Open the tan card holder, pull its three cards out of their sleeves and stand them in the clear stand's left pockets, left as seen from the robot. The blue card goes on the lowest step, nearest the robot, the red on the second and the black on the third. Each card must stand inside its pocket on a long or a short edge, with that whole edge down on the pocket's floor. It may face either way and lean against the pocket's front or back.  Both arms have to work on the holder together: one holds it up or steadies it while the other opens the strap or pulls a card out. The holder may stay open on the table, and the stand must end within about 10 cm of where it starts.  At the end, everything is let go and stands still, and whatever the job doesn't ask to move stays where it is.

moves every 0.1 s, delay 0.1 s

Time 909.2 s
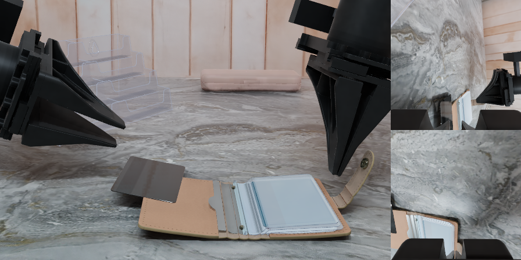C516 R527539356473596495596527503001 L481535367587539530543410492017

R500500500500500500505 L499514494497499502500
R500500500500500500505 L499514494497500502500
R500500500500500500505 L499513494497499502500
R500500500500500500505 L499509496
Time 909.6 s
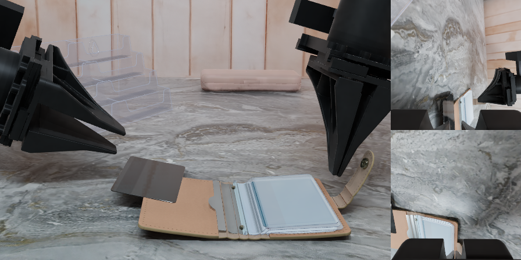C516 R527539356473596495596527503001 L481537366587540529544410494017

R500500500500500500505 L499503499
R500500500500500500505
R500500500500500500505 L500499502
R500500500500500500505
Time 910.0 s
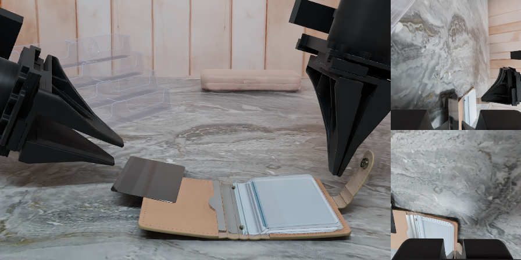C516 R527540356473596495596527503001 L481539365586542530545411495017

R500500500500500500505
R500500500500500500505
R500500500500500500505
R500500500500500500505 L499502499499500501500
R500500500500500500505 L498505497498500502500
R500500500500500500505 L497508496498500502500
R500500500500500500505 L496510494497500503500
R500500500500500500505 L498511494496500503500
R500500500500500500505 L500511495497500503500
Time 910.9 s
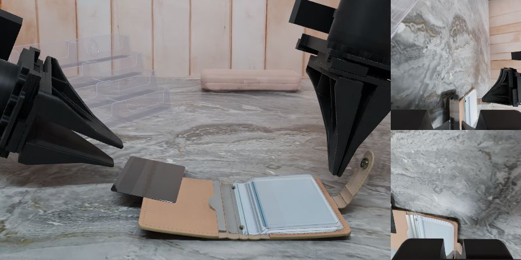C516 R527540356473596495596527503001 L481539365586542530545411496017

R500500500500500500505 L503510495497500503500
R500500500500500500505 L506509495498500502500
R500500500500500500505 L505506497
R500500500500500500505 L506504499
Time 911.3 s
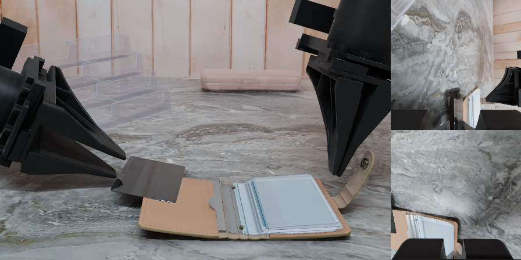C516 R527540356473596495596527503001 L482542364585544529547412498017

R500500500500500500505 L507502500
R500500500500500500505 L507501500
R500500500500500500505 L508501500
R500500500500500500505 L507500501500501500500
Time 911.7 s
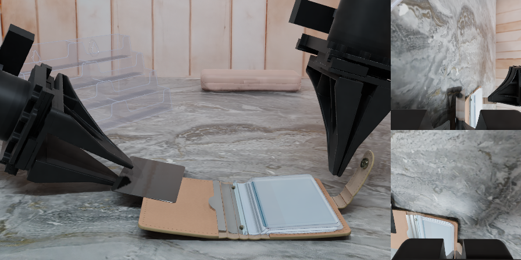C516 R527540356473596495596527503001 L483543363584546529548412499017

R500500500500500500505 L506499501
R500500500500500500505 L505499502
R500500500500500500505 L504499502
R500500500500500500505 L503499502
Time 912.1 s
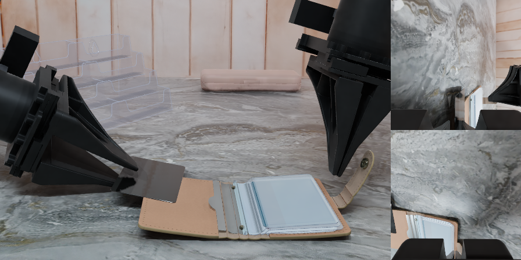C516 R527540356473596495596527503001 L484543363585545528548412498017

R500500500500500500505 L503499502
R500500500500500500505 L503499502
R500500500500500500505 L502499502
R500500500500500500505
R500500500500500500505
R500500500500500500505
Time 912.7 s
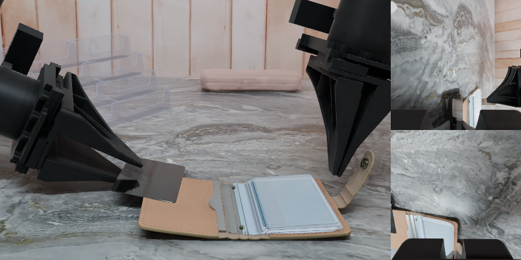C516 R527540356473596495596527503001 L485543363585545528547412497017

R500500500500500500505
R500500500500500500505 L499501499499500500483
R500500500500500500505 L499501500500500500483
R500500500500500500505 L500500500500500500494
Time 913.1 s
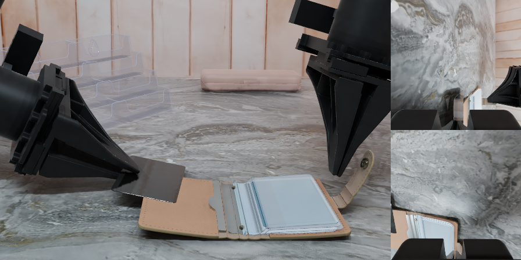C516 R527540356473596495596527503001 L485543363585545528548412498004

R500500500500500500505
R500500500500500500505
R500500500500500500505
R500500500500500500505
R500500500500500500505
R500500500500500500505
R500500500500500500505
R500500500500500500505
R500500500500500500505
R500500500500500500505
R500500500500500500505
R500500500500500500505
R500500500500500500505
R500500500500500500505
R500500500500500500505
R500500500500500500505 L499500498499500501499
R500500500500500500505 L498499497
R500500500500500500505 L498495497498500501499
R500500500500500500505 L498491497
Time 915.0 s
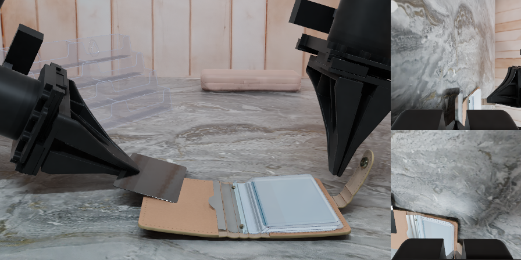C516 R527540356473596495596527503001 L485543363585545528547412498002

R500500500500500500505 L499484498
R500500500500500500505 L500479501500500500499
R500500500500500500505 L501482502
R500500500500500500505 L502486503
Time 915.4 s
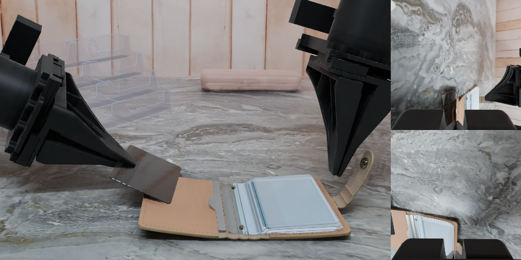C516 R527540356473596495596527503001 L485540363584547527549413499000

R500500500500500500505 L502490502
R500500500500500500505 L502490503
R500500500500500500505 L502490503
R500500500500500500505 L502489503
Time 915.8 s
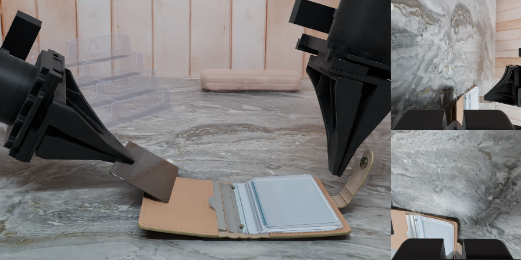C516 R527540356473596495596527503001 L484540362584547527549413499000

R500500500500500500505 L502490503
R500500500500500500505 L502491503
R500500500500500500505 L502493503
R500500500500500500505 L502496502
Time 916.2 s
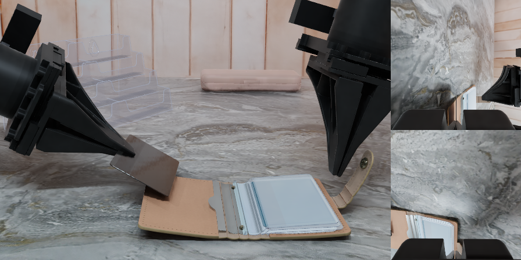C516 R527540356473596495596527503001 L485538363584547527549413499000

R500500500500500500505 L501498500
R500500500500500500505
R500500500500500500505
R502500503501500498496 L498498498499500501500
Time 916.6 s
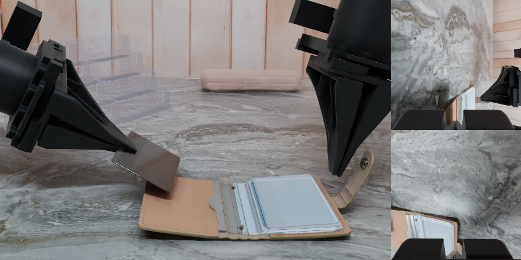C516 R527540356473596495596527503001 L485537363584546528549413499000

R504501507501500496500 L495497495497501502500
R504502513502500494500 L491492496496502505500
R504502519503500494500 L488488498496504508500
R502503520503500495500 L485487505500506514500
